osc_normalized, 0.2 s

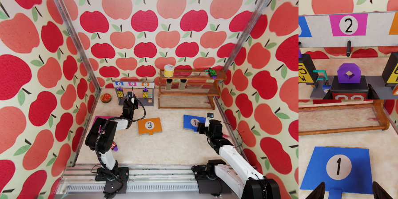R 287 -313 109, 81 -11 -58, -13 -99 0, 70. L 481 202 179, 99 -3 -15, -3 -100 -2, 44. Camera -131 77 889, 64 0 -77, -1 -100 0

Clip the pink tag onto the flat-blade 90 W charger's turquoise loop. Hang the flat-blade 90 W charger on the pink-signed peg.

[0.002, 0.000, 0.002, 0.000, 0.000, 0.000, -0.48, 0.001, 0.001, 0.001, 0.000, 0.000, 0.000, 1.00]
